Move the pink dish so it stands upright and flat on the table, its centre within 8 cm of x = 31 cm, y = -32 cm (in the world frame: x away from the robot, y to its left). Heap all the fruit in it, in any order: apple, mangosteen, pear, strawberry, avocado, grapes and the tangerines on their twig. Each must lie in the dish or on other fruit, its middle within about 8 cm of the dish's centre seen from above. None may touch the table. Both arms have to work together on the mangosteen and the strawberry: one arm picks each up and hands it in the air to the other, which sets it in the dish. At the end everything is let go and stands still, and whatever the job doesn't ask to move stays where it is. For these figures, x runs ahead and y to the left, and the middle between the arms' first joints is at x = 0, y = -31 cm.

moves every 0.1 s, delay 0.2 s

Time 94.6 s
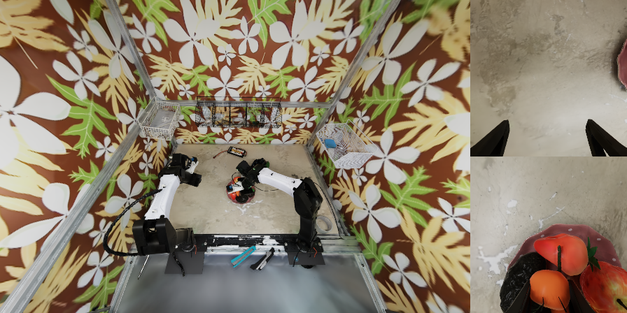C550 R506703347461592496468491594038 L440682359514591540595499469078

R494500494498498503490
R494500494498498503490
R495500495498498502490
R496499496
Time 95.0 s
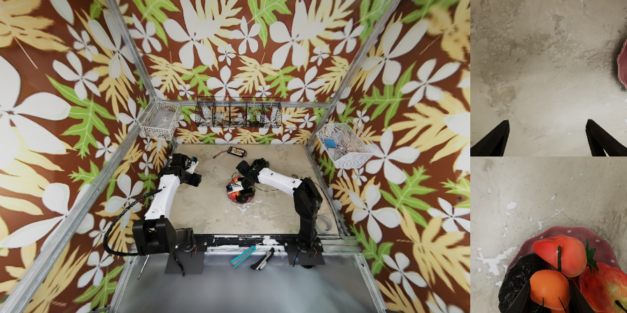C550 R506703346460592495467490594038 L440682359514591540595499469078

R498499498
hold
hold
hold
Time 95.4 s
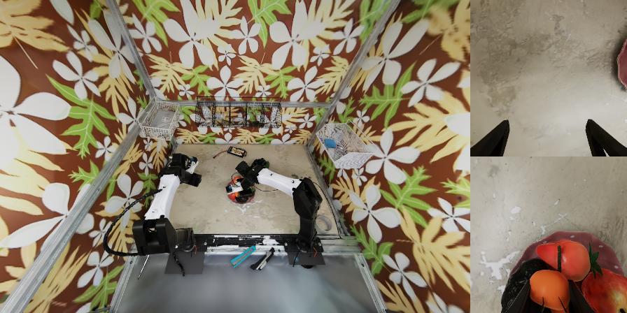C550 R505703345459591493466492594038 L440682359514591540595499469078

hold
R500499501501500500514 L500500500500500500518
R500499501501500500512 L500500500500500500518
R500499501501500500511 L500500500500500500510
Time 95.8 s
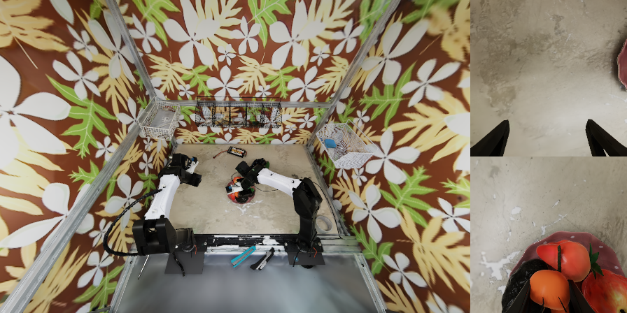C550 R505703345459591493466492594038 L440682359514591540595499469086

hold
hold
hold
R504488502 L512502507502503500500
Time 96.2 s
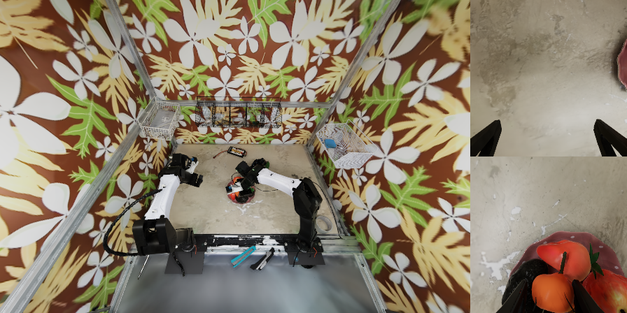C550 R505703345459591493466492594049 L440682359514591540595499469095

R508477502 L525504513503507500500
R524463506500505500500 L544508523506513499500
R540452509501510500500 L556512531507515498500
R563453513500527499500 L564515538508517498500
R578459515499541498500 L568515542510518497500
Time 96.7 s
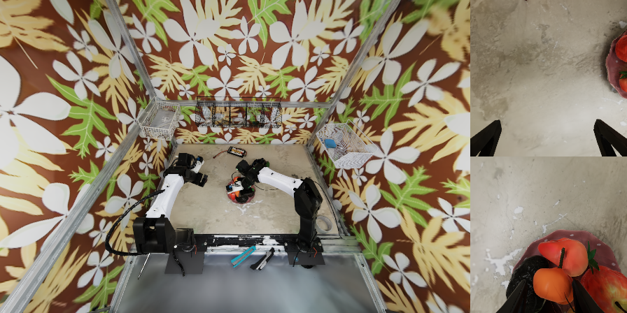C550 R508698346460591494468493595049 L452683363520589541590500456095

R588475513497552497500 L571511546512518496500
R590487515495558496500 L572506549514519495500
R588492516495560497500 L576501552516520494500
R585491518496560499500 L578498553517521493500
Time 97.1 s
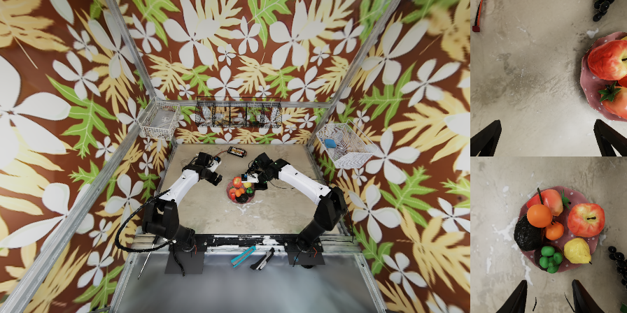C550 R530686350460591508504493600049 L472691371529587539580500440095

R577491516498555500500 L580498551517522492500
R570491513499550501500 L580500549516523492500
R556494509500541501500 L578501547515523492500
R547495507500534500500 L577501544514523493500
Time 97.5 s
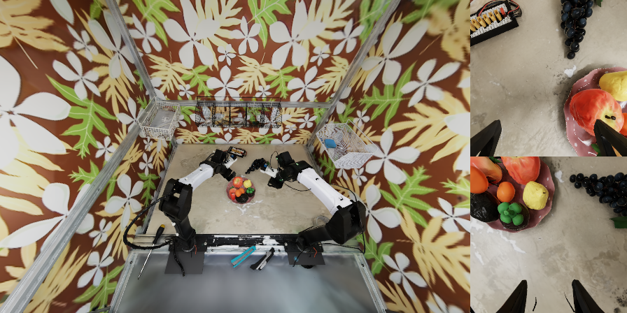C550 R556684355470592525558496582049 L495695384542581541565504424095

R530497504500523500500 L568500537513521493500
R518497502501514499500 L561500531511519494500
R510497499501508499500 L548500523509516495500
R508497499502506499500 L540500520507514496500
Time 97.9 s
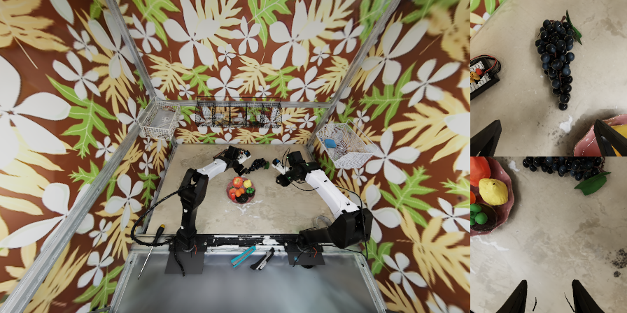C550 R567683357478592532579498561049 L518698396556574539548509413095

R507497499502505499500 L525501512505509497500
R507497499502504499500 L515501506503506498500
R506497499502503499500 L508502501501504499500
R505499500 L507502502501503499500
